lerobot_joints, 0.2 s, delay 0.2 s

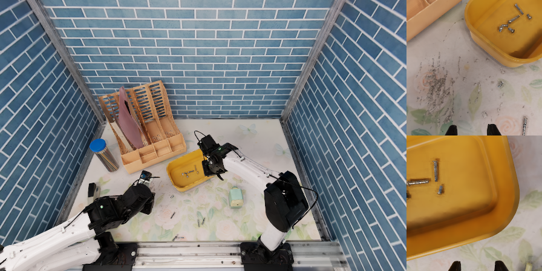R joints 37 97 75 -51 8 22, 315 -102 120, 31 6 -95, 23 -97 1, 30. L joints -53 48 35 -41 -23 -28, 192 160 142, 64 -20 -74, -31 -95 -1, 22. Camera -122 -51 901, 63 -1 -77, -1 -100 1
{"right_j1.pos": 37.1, "right_j2.pos": 97.2, "right_j3.pos": 75.3, "right_j4.pos": -51.0, "right_j5.pos": 7.6, "right_j6.pos": 21.5, "right_grip.pos": 32, "left_j1.pos": -52.8, "left_j2.pos": 47.9, "left_j3.pos": 34.8, "left_j4.pos": -40.6, "left_j5.pos": -23.1, "left_j6.pos": -27.9, "left_grip.pos": 24}

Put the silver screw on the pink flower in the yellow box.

{"right_j1.pos": 34.7, "right_j2.pos": 85.3, "right_j3.pos": 65.1, "right_j4.pos": -51.3, "right_j5.pos": 6.9, "right_j6.pos": 18.0, "right_grip.pos": 32, "left_j1.pos": -63.0, "left_j2.pos": 57.0, "left_j3.pos": 38.3, "left_j4.pos": -45.6, "left_j5.pos": -24.4, "left_j6.pos": -39.8, "left_grip.pos": 23}
